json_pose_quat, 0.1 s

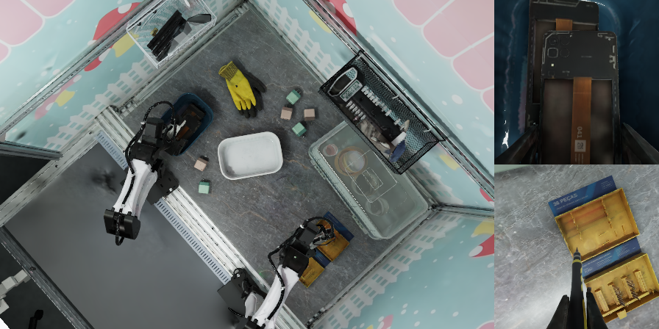R 297 -249 144, 35 -19 -92, -28 -96 9, 15. L 152 359 52, 49 2 -87, 23 -97 11, 73. Camera 247 42 1517, 3 4 -100, 78 -62 0
{"right": {"position": [0.297, -0.249, 0.144], "rotation": [0.073, 0.971, -0.130, 0.188], "gripper": 0.015}, "left": {"position": [0.152, 0.359, 0.052], "rotation": [0.023, 0.960, 0.123, 0.251], "gripper": 0.073}}

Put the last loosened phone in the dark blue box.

{"right": {"position": [0.295, -0.257, 0.159], "rotation": [0.088, 0.951, -0.187, 0.231], "gripper": 0.000}, "left": {"position": [0.176, 0.378, 0.070], "rotation": [-0.027, 0.941, 0.095, 0.324], "gripper": 0.031}}
